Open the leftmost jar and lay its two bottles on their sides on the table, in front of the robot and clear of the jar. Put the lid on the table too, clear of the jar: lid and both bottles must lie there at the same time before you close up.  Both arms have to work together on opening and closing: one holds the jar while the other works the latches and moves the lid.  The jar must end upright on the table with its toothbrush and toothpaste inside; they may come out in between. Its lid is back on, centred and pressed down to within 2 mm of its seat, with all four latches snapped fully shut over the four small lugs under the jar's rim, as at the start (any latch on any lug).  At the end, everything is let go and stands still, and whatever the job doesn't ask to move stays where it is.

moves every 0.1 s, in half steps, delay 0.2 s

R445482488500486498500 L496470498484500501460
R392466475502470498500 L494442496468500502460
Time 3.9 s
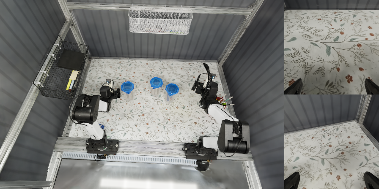C560 R599709393518542589597509476095 L441737401504550587600499496096

R347448464504458498500 L490408497456500503468
R343438459506458496500 L485404491448500504488
R347456457502460494500 L482440467430500505494
R349464460500460494500 L482472447418502504500
R349468464504456494500 L488476437414504504500
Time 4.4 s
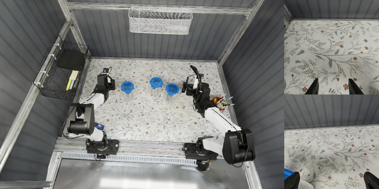C560 R570703387492541591600508505095 L439715408502560580600500497046

R347472466508454493500 L491472434414504504500
R343484467508450493500 L507480427416504504500
R338494471508448495500 L518484417418504504500
R334492473512446497500 L543498403428504503500
R328482474514444501500 L563504395436502502500
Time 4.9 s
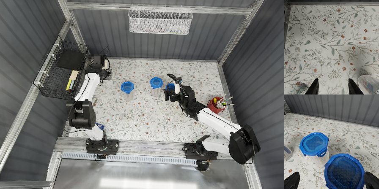C560 R537704378464545582592504539095 L438701406501585552600501497046

R324486476516440505500 L575512395446500502500
R322492478517436507500 L572512405454496503500
R345518491523448514500 L566510415460494505500
R363538497530462522500 L565508423462492507500
R397554511534478532500 L567504427464492506500
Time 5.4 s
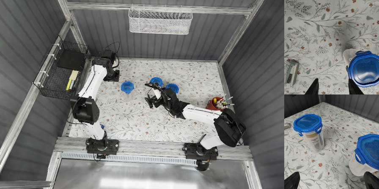C560 R505713372438546563572501570095 L455700392504596527600499491046

R421560521537488538500 L565504429466490506500
R442560530539494543500 L538504445472490506500
R448550536543496547500 L511502459480490507500
R460500525539498541500 L492502472486492507500
R467450518533498536500 L489500481488494505500
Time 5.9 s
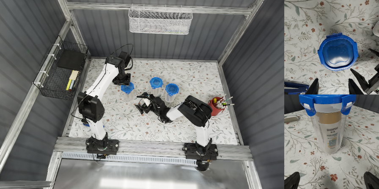C560 R492741374428534561565501576095 L469700384503599514600498491046

R473406516530498532500 L489500485490496505500
R477416514524498524500 L491500487492496505500
R484444505515498515500 L491502489494496504500
R488458503511498511500 L493502492494498502500
R488466503509498509500 L496502496
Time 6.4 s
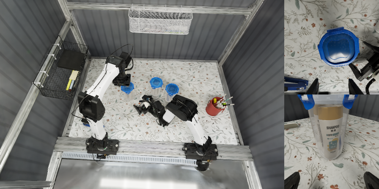C560 R489739376425519564565500576095 L468700382501599511600499494046

R492474503506498506500
R496484500
R498492498
hold
hold
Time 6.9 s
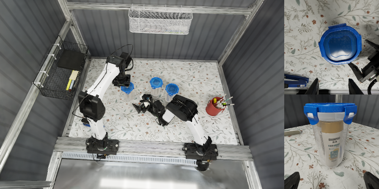C560 R488735377424513564564500577095 L467701381501600509600500494046

R502504500
R502506500
R502506500
R502506500
R502506500
R502506500
R502506500
R502506500
R481512517502498504500
R460518535509494509500
R445526546509494511500
R445542544507494510500
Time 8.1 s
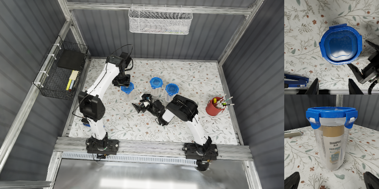C560 R484732379423509563563500577095 L467701381501600509600500495046

R457544539502498504500
R459536539502498504500
R470536530
R480546523
R493556513494502494500
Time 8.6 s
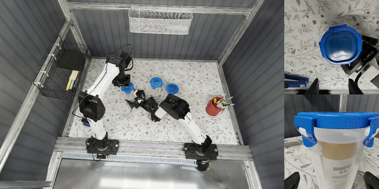C560 R473733387421499561561499579095 L467701381501600509600500495046

R501554508491502493500
R504548504493502492500
R504544504494502494500
R504542504494502494500
R504542504494502494500
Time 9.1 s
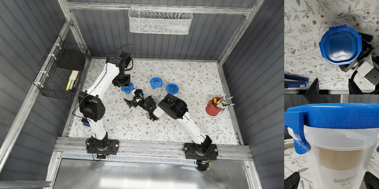C560 R472735388420499561561499580095 L467701381501600509600500495046

R504536504494502494500
R504522504
R502506504
R502498504
R502498504
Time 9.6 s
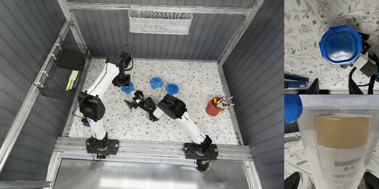C560 R472740387420504561561500580095 L467701381501600509600500495046

R502500504
hold
hold
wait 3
R500500500500500502460
R500500500500500502460
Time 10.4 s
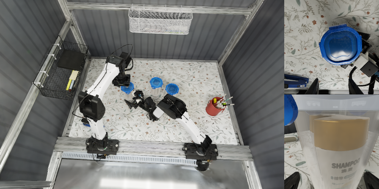C560 R472740388421503561561500579095 L467701381501600509600500495046

R500500500500500502460
R498498496500498500460
R498498496500498500460
R498498496500498500460
R497496486500504500490 L497500488
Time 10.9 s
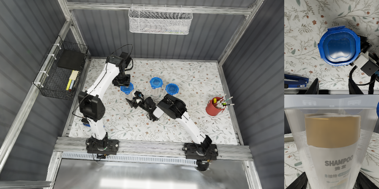C560 R472740388421503561562500579070 L467701381501600509600500495046

R496494474500510500490 L496500476
R497496454500520500490 L505522431520502501500
R495496430500528500490 L515538393540504497500
R493498428500526500490 L519542398544504497500
R496500438500524498490 L524526448545500491500
R504500468498518496490 L521516509534492492500
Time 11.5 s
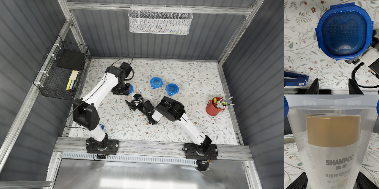C560 R471740381428501570570500572070 L467708362499599516599503489046

R513500489498514496490 L511518521518490497500
R514500497498508496490 L509506519510494497500
R512500499498506496490 L509504509506496498500
R512500499498506496490 L504506504
R512500499498506496490 L504508500
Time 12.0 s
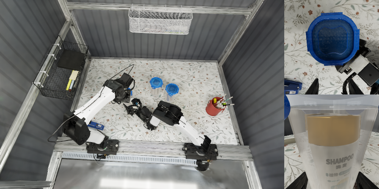C560 R470740376431501573573500569070 L468709363502596529600500492046

R510500497498506496490 L502508498
R506500498 L502506496
hold
hold
hold
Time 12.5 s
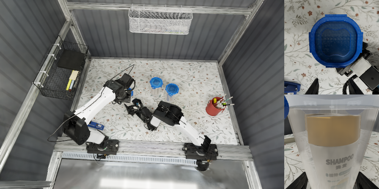C560 R471740376434502575575500566070 L469710364502595530600500493046

hold
hold
hold
hold
R498500500502498498514
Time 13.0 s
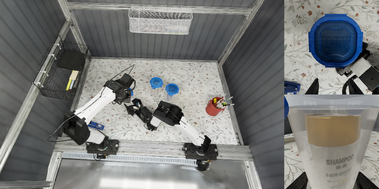C560 R471740376434503575575500566070 L469710363502595530600500493046

R498500500502498498511
R498500500502498498510
R498490500
R496482502504498506500
R496484500504498506500
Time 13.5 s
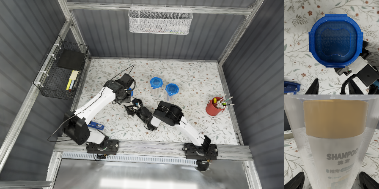C560 R472743376434506575575498566081 L469710363502595530600500493046

R496484500504490506500
R496484500504482506500
R496486498502484506500
R500488500502490504500
R498488496502494504500
R496486496502494506500
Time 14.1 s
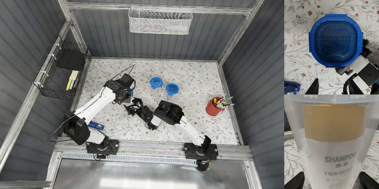C560 R472742377430505572572498570081 L469710363502595530600500493046

R498486496502496506500
R498486498502496506500
R500490500
R500492500
R502496502
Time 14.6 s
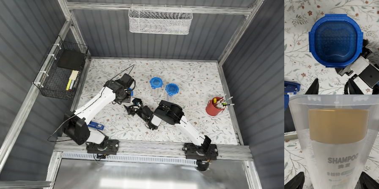C560 R471741376428503570570499572081 L469710363502595530600500493046

hold
hold
hold
R500500500498500500460
R500500500498500500460
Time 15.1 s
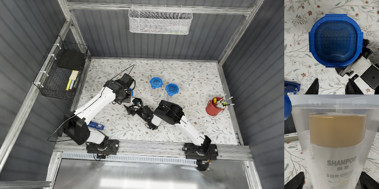C560 R471741376428502570570499572081 L469710363502595530600500493046

R498500498498500500460
R498500500498500500460
R498500500498500500460
hold
hold
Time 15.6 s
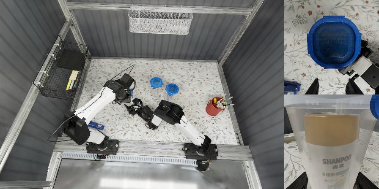C560 R471741376428503570570499572070 L469710363502595530600500493046

hold
hold
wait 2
L500516506
L499530512500502500500
L501536516
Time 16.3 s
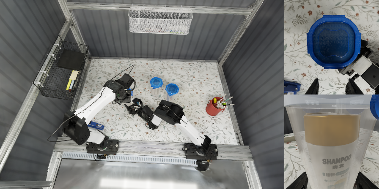C560 R471741376428503570570499572070 L469710363501596529600500493046

L506534522
L506522524
L506514522
L505506518
L505502516
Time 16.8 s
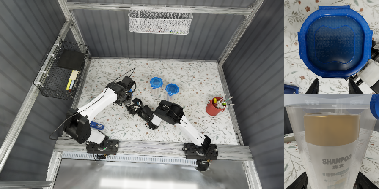C560 R471741376428503570570500572070 L469717364500596528600502492046

L503502512
L501502510
L501502510
L501502508
L500502506
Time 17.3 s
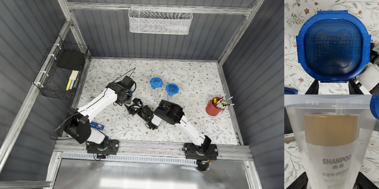C560 R471741376428503570570500572070 L469717365501596529600501492046

L502502504
hold
hold
hold
hold
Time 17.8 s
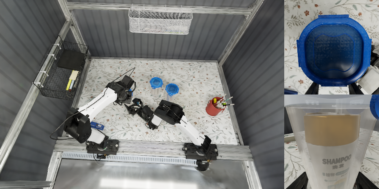C560 R471741376428503570570500572070 L469717366502595530600500492046

hold
L500500500500500500460
L500500500500500500460
L500500500500500500469
L500500500500500500469
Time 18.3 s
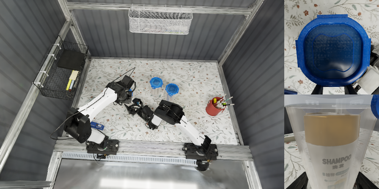C560 R471741376428503570570500572070 L469717366502595530600500492033

L500500500500500500469
L500498498486500503490
L502498494470500504490
L501496492456500505490
L499498486450500503490
L499498482448500504490
L496498478448500504490
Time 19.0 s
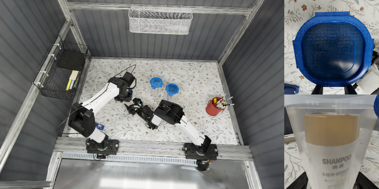C560 R471740377429503570570501571070 L470717367500599514600501492033

L496496478446500504490
L496496478446500504490
L497498482460502503490
L497500484476502502490
L497502486486502501490
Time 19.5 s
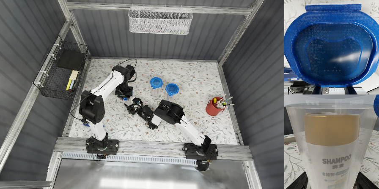C560 R471740377429503570570501571070 L469716366498599485600501493033

L499502486490502501490
L499502488490500501490
L499502488490500501490
L499502488490500501490
L499502488492500501490
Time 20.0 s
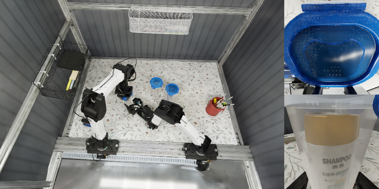C560 R471740377429503570570500571070 L469716366498598482600500492033

L499502490494500500490
L499502490
L499502490
L499500492
L499500492
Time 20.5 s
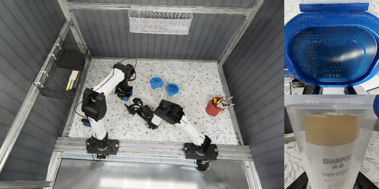C560 R471741377429503570570499571070 L469716366498598481600500492033

L499500492
L500500494
L498500494
L498500496
hold
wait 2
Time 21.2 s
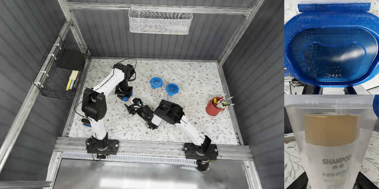C560 R471741377429503570570499572070 L469716365499598479600500492033

hold
L498480500500500502514
L498460500500500502514
L498442500506500500512
L503426512520500493500
L513438521524540492500
L526450528526582494500
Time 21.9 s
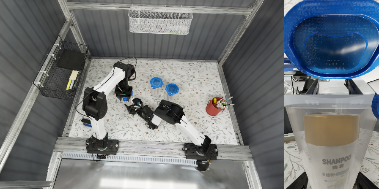C560 R471741376428503570570499572070 L469713364498597476600501492045

L537460536526616498500
L537472542522634502500
L533484548517640509500
L530486552515642511500
L530482552515644511500
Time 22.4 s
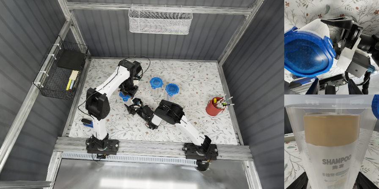C560 R471741376428503570570499572070 L478709368492599487577498436045

L528478550513646511500
L517492547505622510500
L511506545497598512500
L503504538499562510500
L500494528504538506500
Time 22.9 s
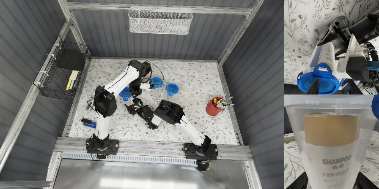C560 R471741376428503570570499572070 L484712374481598496509498400045

L497478518508520501500
L497472514510510499500
L499472514512506499500
L499472514512504499500
L499474510510502497500
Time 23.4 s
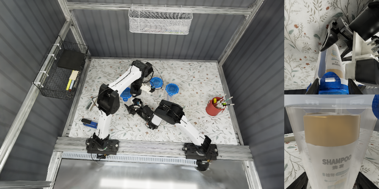C560 R471741376428503570570499572070 L484714376478597496494495400045

L498478506508502497500
L498484502
L498484500
L498486500
L500490500
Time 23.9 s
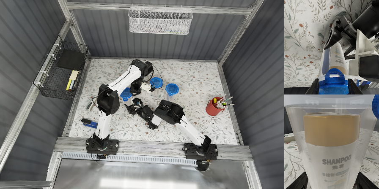C560 R471741376428503570570500572070 L484712378478598500492498400045

hold
hold
L500504498
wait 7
L496510500
L492518501
L490526503
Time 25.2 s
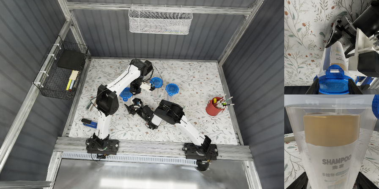C560 R471741376428503570570500572070 L484711377479598501492500400045

L497526508
L503520518508500493500
L506520522510500493500
L508520522508498495500
L508518522508498495500
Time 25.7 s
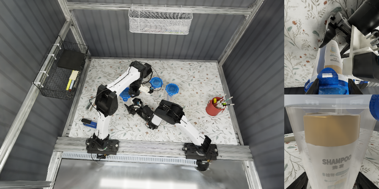C560 R471741376428503570570499572070 L482714375477597499492497400045

L508518522506498496500
L508518522506498496500
L508518522506498496500
L508518522506498496500
L508518522506498496500
L507518520
L505516520
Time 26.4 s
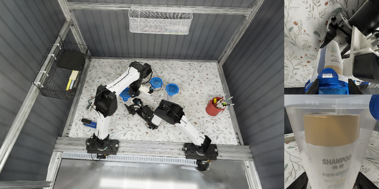C560 R471741376428503570570500572070 L482714375478597500492498400045

L505516518
L505516518
L505516516
L505516514
L505516514
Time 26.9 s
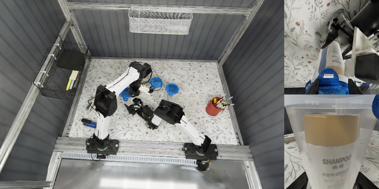C560 R471741376428503570570500572070 L482714376478598501492499400045

L505516512
L505516512
L505516512
L505516512
L505516512
L505516512
L505516512
L505514512
L505496512
L505476512
L511470517504500498500
L519468515506500498500
L516476505
L510486497
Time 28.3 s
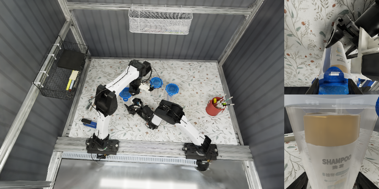C560 R471741376428503570570499572070 L483712379481598503493502400045

L506492496
L506494496
L506494496
L508494497
L506494498
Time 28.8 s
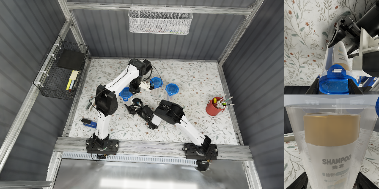C560 R471741376428503570570499572070 L483711379481598503493502400045

L506494498
L504496496
hold
hold
hold
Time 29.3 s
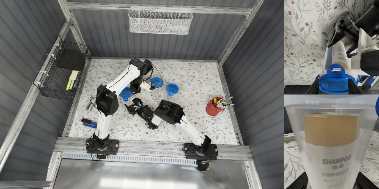C560 R471741376428503570570499572070 L484710379480598503493502400045

hold
L498512498496500500500
L494524496494500502500
L492532497
L490540497
L494536500
L498528504
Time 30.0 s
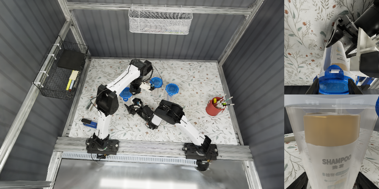C560 R471741376428503570570499572070 L483713378478598501493499400045

L500516506
L500510506
L498506504
L496506502
L496506502
